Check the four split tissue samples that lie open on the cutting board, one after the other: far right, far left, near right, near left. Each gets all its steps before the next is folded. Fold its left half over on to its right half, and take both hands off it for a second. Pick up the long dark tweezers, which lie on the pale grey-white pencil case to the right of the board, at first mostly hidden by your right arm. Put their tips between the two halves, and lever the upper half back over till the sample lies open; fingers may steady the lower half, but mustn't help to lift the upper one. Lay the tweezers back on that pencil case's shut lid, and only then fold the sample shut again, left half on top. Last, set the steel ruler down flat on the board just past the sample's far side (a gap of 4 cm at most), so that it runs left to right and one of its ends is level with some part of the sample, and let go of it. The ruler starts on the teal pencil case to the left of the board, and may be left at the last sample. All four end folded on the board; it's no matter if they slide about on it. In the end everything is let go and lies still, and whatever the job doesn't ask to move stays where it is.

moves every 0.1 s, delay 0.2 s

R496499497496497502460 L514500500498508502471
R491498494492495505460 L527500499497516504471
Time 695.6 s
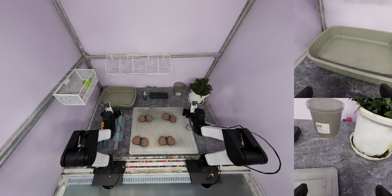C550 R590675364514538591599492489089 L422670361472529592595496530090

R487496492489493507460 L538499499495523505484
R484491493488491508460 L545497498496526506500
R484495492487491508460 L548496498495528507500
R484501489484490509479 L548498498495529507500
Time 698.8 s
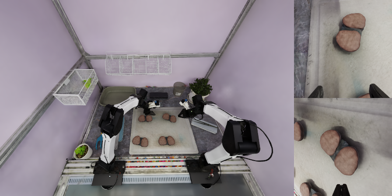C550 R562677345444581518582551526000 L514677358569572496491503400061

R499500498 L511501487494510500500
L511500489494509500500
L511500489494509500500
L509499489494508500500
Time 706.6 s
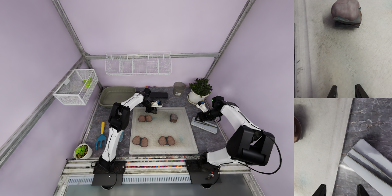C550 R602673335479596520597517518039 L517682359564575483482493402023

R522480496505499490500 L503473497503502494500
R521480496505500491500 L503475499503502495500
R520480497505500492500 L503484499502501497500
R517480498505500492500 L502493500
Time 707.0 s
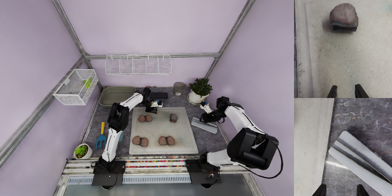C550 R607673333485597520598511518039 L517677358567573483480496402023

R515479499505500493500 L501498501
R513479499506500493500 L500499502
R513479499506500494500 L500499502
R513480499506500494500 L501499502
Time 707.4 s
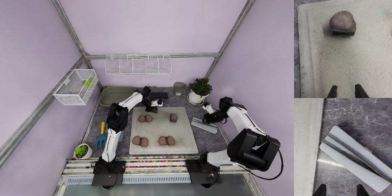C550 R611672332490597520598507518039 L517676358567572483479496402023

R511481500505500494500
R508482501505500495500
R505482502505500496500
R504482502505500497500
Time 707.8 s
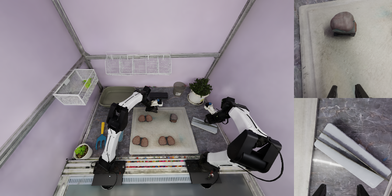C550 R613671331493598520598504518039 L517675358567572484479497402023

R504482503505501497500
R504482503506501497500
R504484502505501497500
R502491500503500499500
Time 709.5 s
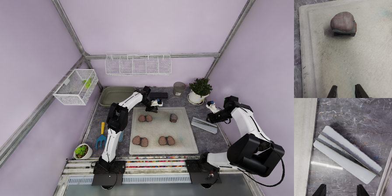C550 R615666332495597525598500518039 L517675358567572484479497402023

hold
R502505501500492500500
R503510502500484500500
R505514503500477499500
R505515504501473499500
R505515504502471499500
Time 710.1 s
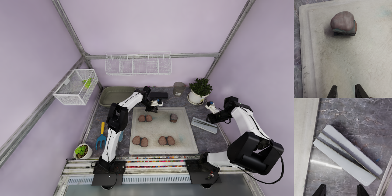C550 R616669332492597523596501528039 L517676358567572484480497402023

R505515504502470499500
R504514504502470500500
R504513505502469500500
R504513505502469500500
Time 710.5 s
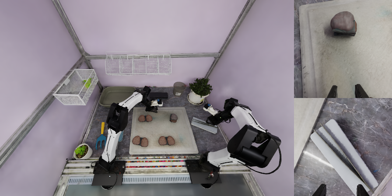C550 R618675333486597520585502552039 L517675358567572484480497402023

R504513504502469500500
R503514502501469500500
R503514501501469500500
R503514500501469500500
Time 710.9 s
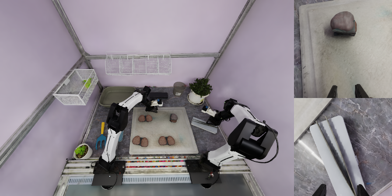C550 R620680335480597515564501577039 L517675358567572484479497402023

R502515499500470501500
R500516498500478501500
R498516496499486501500
R497514495499493501500
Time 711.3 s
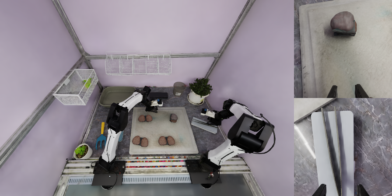C550 R622684337477597511544500590039 L517675358567572484479497402023

R496515494499496502500
R495516492497498502500
R494515492497499502500
R495514492497499502500
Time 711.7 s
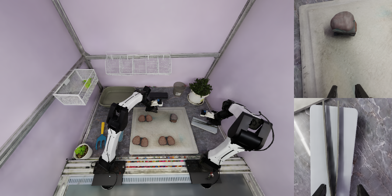C550 R622687337478597512539498592039 L517675358567572484479497402023

R494514492497499502500
R494514492497499503500
R494512492497500503500
R494509492497500503500
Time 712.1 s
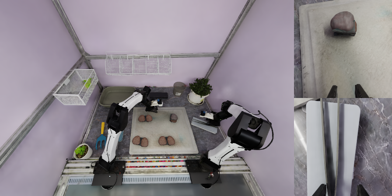C550 R623690337478597512538498592039 L517675358567572484480497402023

R494507491497500502500
R494506491496500502500
R494506491496500503500
R494506491496500503500
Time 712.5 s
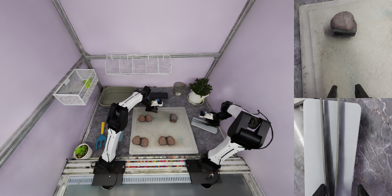C550 R623690337478597512538497592039 L517675358567572484480497402023

R494505491496500502500
R495504492497500502500
R497501495
R497501496
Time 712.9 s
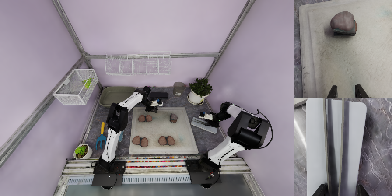C550 R622692336477597510538499592039 L517675358567572484480497402023

R497501496
R497501496
R498500497
R499500497
R499500498
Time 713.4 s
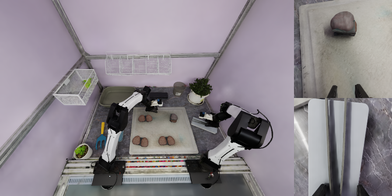C550 R621692336476597510538500592039 L517675358567572484480497402023

R499500498
R499500498
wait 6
R500500499499500500461
R500500499499500500461
R500500499500500500483
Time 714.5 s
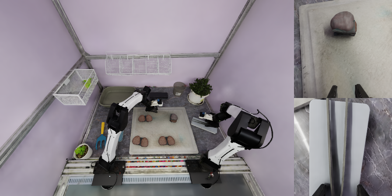C550 R621692336475596510538501592018 L517675358567572484480497402023

R502500501500500499494
R502500501500500499494
R502500501500500499494
R502487501
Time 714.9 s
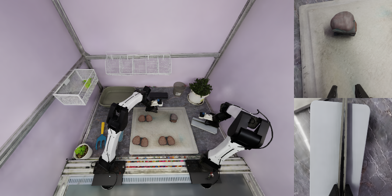C550 R621692335475596509538502592007 L517675358567572484480497402023

R502473501
R502450502
R505427508504500497494
R506437510506500496494
R503457506506500497494
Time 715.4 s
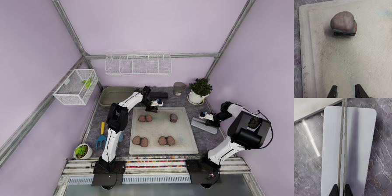C550 R620684334473596504538507592007 L517675358567572484480497402023

R500481501
R501490503
R504491507504500498494
R505491509505500497494
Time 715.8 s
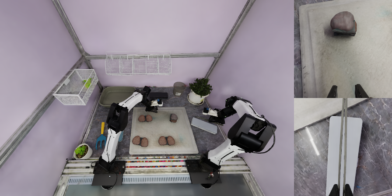C550 R620675333473596505538506592007 L517675358567572484480497402023

R505491509505500497494
R505492508505500497494
R504493507504500498494
R503495506503500498494
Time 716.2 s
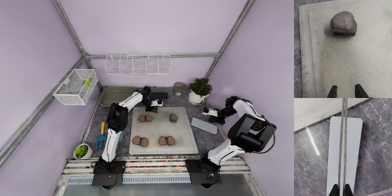C550 R620674334474596506538504592007 L517676358567572484480497402023

R503497505
R501500503
hold
hold
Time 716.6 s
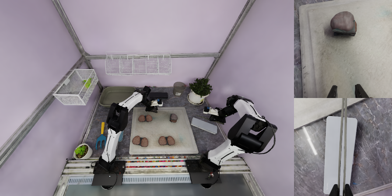C550 R621673335476597508539502592006 L517676358567572484480497402023

hold
hold
hold
R485504496499503500495
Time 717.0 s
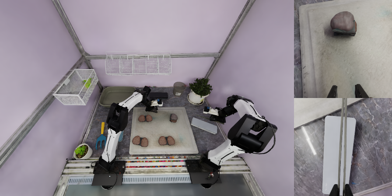C550 R621673336476597509539501592006 L517676358567572484480497402023

R471507493499507498495
R464509490498509498495
R461511492498510498495
R464513494498513497495
R467515494497514497495
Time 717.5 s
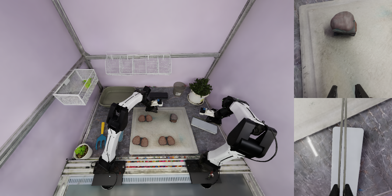C550 R611674333478597510542500591006 L517676358567572484480497402023

R466516493497514497495
R469516495498515496495
R471518494497515496495
R481514497498512497495
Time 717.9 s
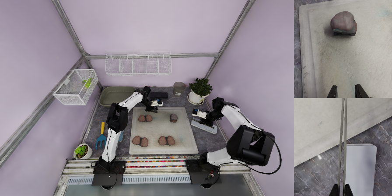C550 R597678330482598510551501586006 L517676358567572484480497402023

R488515499499511497495
R491516500499509498495
R490517499499508498495
R490515499499506498495
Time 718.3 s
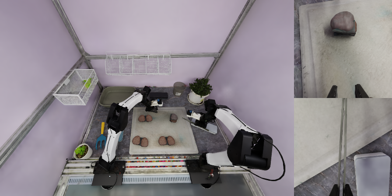C550 R592681329485598510558501581006 L517676358567572484480497402023

R492513499500505498495
R494511500500505498495
R495511500500504498495
R495511500499504498495
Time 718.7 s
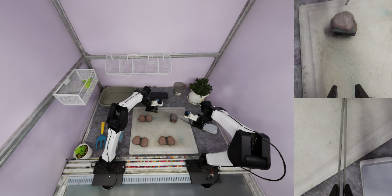C550 R589684328486599510562501579006 L517676358567572484480497402023

R495511498499503499495
R496510498499503499495
R498509498
R499507499
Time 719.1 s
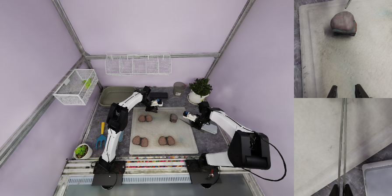C550 R587685328487599510563500577006 L517676358567572484480497402023

R500506499
R500506499
R500505498
R500504499
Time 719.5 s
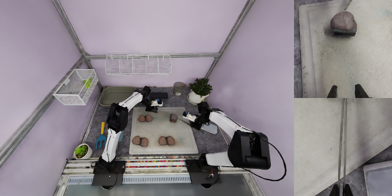C550 R587686328487599510564500576006 L517676358567572484480497402023

R500503499
hold
hold
hold
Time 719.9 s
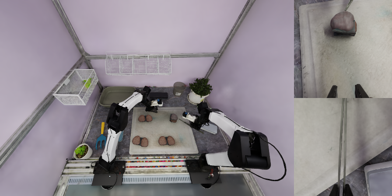C550 R587687328488599511565500576006 L517676358567572484480497402023

R493501500
R487502500
R483502505
R484501509
R486499513
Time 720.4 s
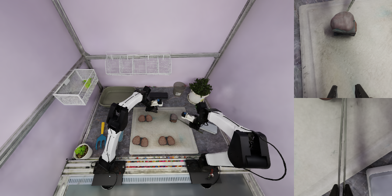C550 R583687328488599510563500578006 L517676358567572484480497402023

R487494517
R487488520502502500495
R488486518
R490483514
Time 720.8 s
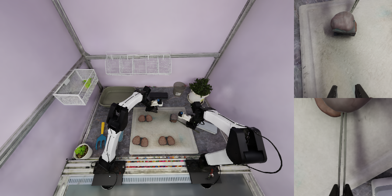C550 R578687331488599508563501577006 L517676358567572484480497402023

R490480512
R487478511
R482479511
R478482510
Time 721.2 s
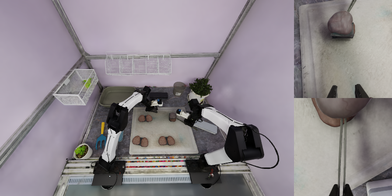C550 R574683334489599509564500577006 L517676358567572484480497402023

R475486510
R475489510
R475491510
R476491511
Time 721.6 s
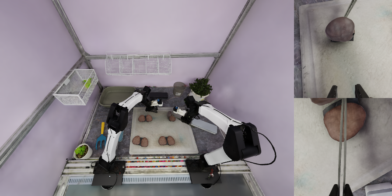C550 R567680337488599509563500578006 L517676358567572484480497402023

R477491511
R500490507501501500495
R523490502501499501495
R538490498501497501495
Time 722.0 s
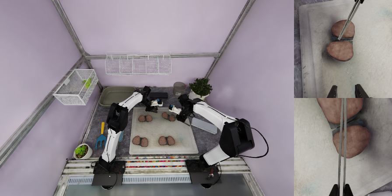C550 R560678339488599509562500578006 L517676358567572484480497402023

R545490496502494502495
R543491492502491503495
R539492491502489504495
R539494492502489504495
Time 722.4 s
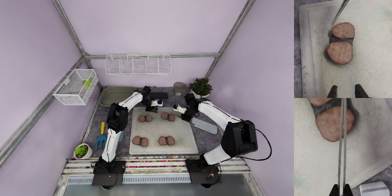C550 R574677339488599510563500578006 L517676358567572484480497402023

R539495492502488505495
R537495492503488505495
R537495491503487505495
R536496491503487505495
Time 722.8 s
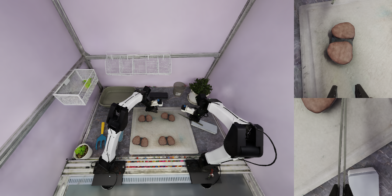C550 R590678338486598510558501581006 L517676358567572484480497402023

R535496491502487504495
R536497492502488505495
R536498493502488505495
R534498496502488505495
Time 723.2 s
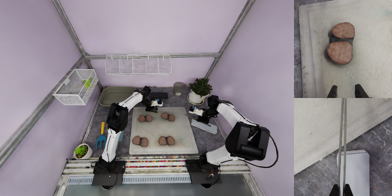C550 R602678335483598510553500585006 L517676358567572484480497402023

R523496498502490504495
R517495499502490504495
R514495498502492504495
R515496497501493505495
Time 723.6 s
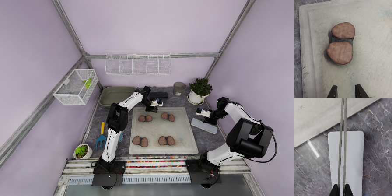C550 R613679334481598510546500589006 L517676358567572484480497402023

R514497497501495504495
R511497498501495504495
R508496498501496504495
R507495499501496504495
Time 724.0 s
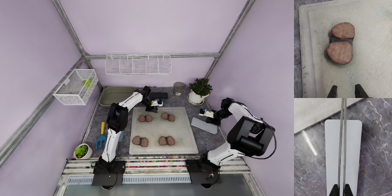C550 R618679334480598509543500590006 L517676358567572484480497402023

R506495499501497504495
R506496498501497504495
R505496498500498505495
R503496498500498504495
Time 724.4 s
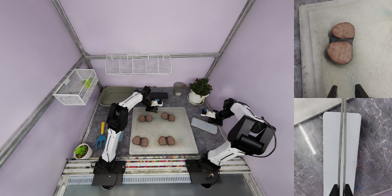C550 R621679333480597509541500591006 L517676358567572484480497402023

R500495499500498504495
R498495499500499504495
R498495499500499504495
R498495499501500504495
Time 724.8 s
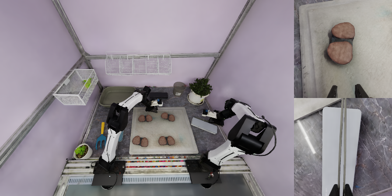C550 R622679333479597509540500592006 L517676358567572484480497402023

R498496499501500504495
R499496499500500503495
R499497500
hold
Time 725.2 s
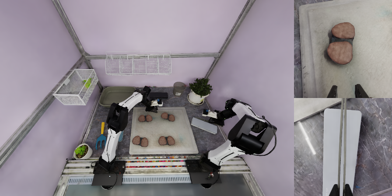C550 R622679333477597509540501592006 L517676358567572484480497402023

hold
hold
hold
hold
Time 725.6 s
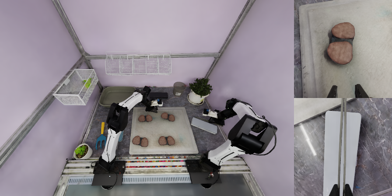C550 R622678333476597509540501592006 L517676358567572484480497402023

R498516498
R495530496
R494533496
R497529500
R502523506503501498495
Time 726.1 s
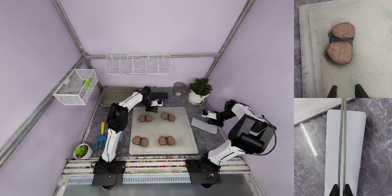C550 R620684331474596507540504592006 L517676358567572484480497402023

R502520506503501498495
R501518504
R500513504
R500509503
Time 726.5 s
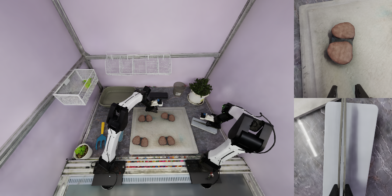C550 R620690331475596508539503592006 L517676358567572484480497402023

R499506502501501499525
R498505501501501499525
R498504500500501500519
R498504500
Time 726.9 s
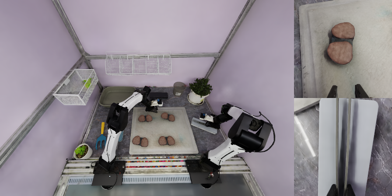C550 R621691332476597509540501592030 L517676358567572484480497402023

R499502500
R499502500
R499491500
R499479500
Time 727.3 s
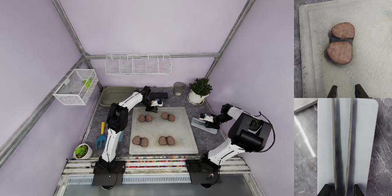C550 R621692332476597510541501591030 L517676358567572484480497402023

R492467502498506503500
R485456505496511506500
R483458505497512506500
R471465505495514508500
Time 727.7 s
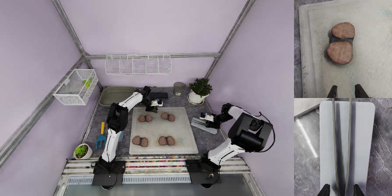C550 R619686334473596509546505589030 L517676358567572484480497402023

R461473504493516510500
R462478506494515509500
R461481509495517509470
R461482511495520509470
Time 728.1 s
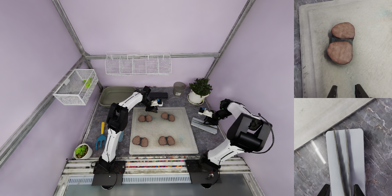C550 R610681335467594506554514583030 L517676358567572484480497402023

R464484511496518508489
R461486512495519509500
R460488513495520509500
R464489512496518508500
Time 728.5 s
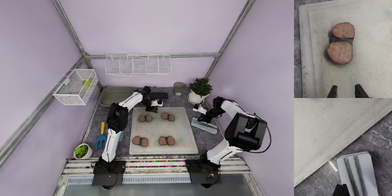C550 R599679338461592505565524572000 L517676358567572484480497402023

R462490513497518508500 L501502501
R461490515497520509500 L502504501
R464490515498518508500 L502505501
R463491517498519509500 L503507501
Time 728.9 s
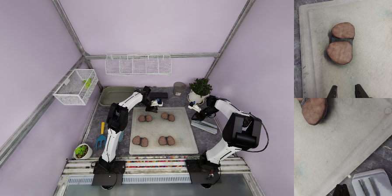C550 R586680340454589505574535558000 L517676358567572484480497402023

R465491518498519509500 L503508502
R466491517499518508500 L504509502500499500500
R476490515501513506500 L503509502
R480490514502511505500 L503509502
